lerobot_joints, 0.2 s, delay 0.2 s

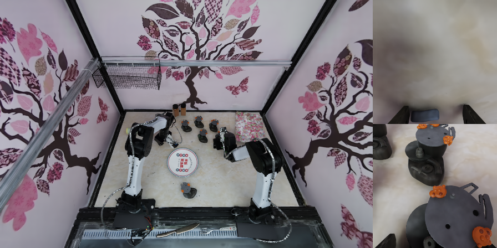R joints 19 117 45 37 5 4, 451 -163 21, 80 20 -56, 23 -97 -1, 81. L joints -16 127 92 -55 -10 107, 409 233 15, 5 19 -98, -86 51 5, 56. Camera -145 37 903, 63 4 -78, 7 -100 1
{"right_j1.pos": 18.8, "right_j2.pos": 116.8, "right_j3.pos": 45.4, "right_j4.pos": 36.8, "right_j5.pos": 4.6, "right_j6.pos": 3.6, "right_grip.pos": 86, "left_j1.pos": -15.6, "left_j2.pos": 127.1, "left_j3.pos": 92.3, "left_j4.pos": -55.2, "left_j5.pos": -10.1, "left_j6.pos": 106.8, "left_grip.pos": 60}

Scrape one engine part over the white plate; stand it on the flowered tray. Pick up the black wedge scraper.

{"right_j1.pos": 18.9, "right_j2.pos": 116.8, "right_j3.pos": 45.1, "right_j4.pos": 36.8, "right_j5.pos": 4.7, "right_j6.pos": 3.8, "right_grip.pos": 86, "left_j1.pos": -15.6, "left_j2.pos": 127.4, "left_j3.pos": 91.9, "left_j4.pos": -52.4, "left_j5.pos": -10.7, "left_j6.pos": 106.2, "left_grip.pos": 59}
